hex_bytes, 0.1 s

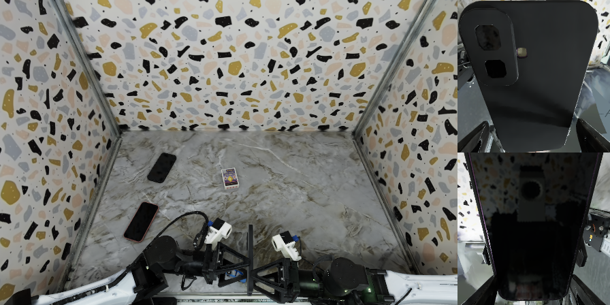R 71 630 161, -100 4 9, 4 100 -1, 74. L 44 632 186, 99 -7 -12, -7 -100 0, 87. Camera 889, 1 76 65, 100 -1 0

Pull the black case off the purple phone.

80080080080080080053D80080180C8008008000C8
